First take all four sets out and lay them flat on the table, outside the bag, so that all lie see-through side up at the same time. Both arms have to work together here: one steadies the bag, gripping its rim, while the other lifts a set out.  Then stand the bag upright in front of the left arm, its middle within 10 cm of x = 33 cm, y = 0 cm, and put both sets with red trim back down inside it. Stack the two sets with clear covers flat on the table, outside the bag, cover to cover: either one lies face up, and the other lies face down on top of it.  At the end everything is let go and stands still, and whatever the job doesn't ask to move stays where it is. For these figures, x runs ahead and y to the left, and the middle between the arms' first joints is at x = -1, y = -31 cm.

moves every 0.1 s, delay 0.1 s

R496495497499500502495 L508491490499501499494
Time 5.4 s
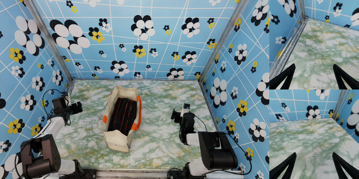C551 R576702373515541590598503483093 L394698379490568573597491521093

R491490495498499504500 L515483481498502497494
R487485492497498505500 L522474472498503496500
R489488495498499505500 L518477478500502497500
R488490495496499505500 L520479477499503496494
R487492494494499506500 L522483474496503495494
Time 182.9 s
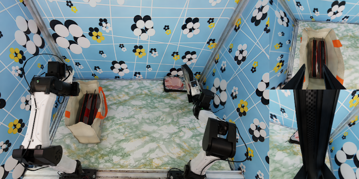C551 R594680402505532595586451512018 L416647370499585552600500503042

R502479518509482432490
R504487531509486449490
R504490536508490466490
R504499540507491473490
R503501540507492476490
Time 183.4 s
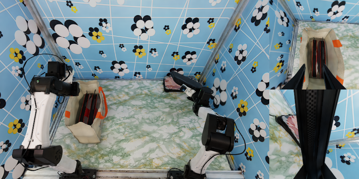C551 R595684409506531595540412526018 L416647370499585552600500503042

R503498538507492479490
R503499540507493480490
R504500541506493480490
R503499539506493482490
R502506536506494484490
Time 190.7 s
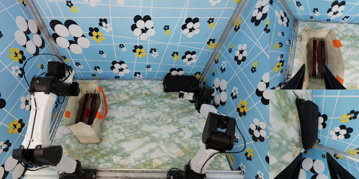C551 R597690405504545589502411545061 L416647370499585552600500503042

R500496501
R500496501
R500496501
R500496501
R500496501
R500496501
R500496501
R500497501
R499497501
R499497501
R499497501
R499497501
R499497501
R499498501
R499498501
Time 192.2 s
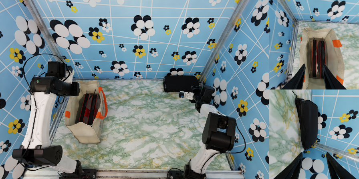C551 R597690405504545589502411545061 L416647370499585552600500503042

done
